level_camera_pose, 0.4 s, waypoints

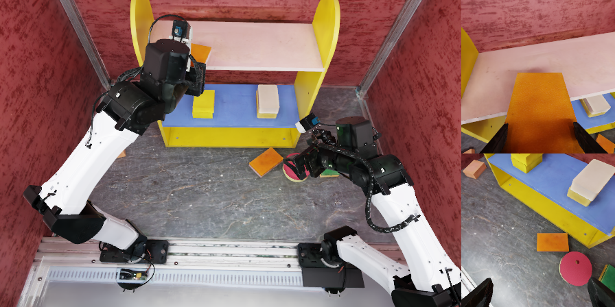R 200 641 403, -50 66 57, 76 2 65, 90. L -92 460 532, 15 36 92, 98 6 -18, 57. Camera 923, 2 85 53, 100 -2 0
R550660351450566557576502565090 L477615383515536592598506482057

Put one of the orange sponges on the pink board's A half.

R558659350466565568590500544091 L474613398504523597600501495046
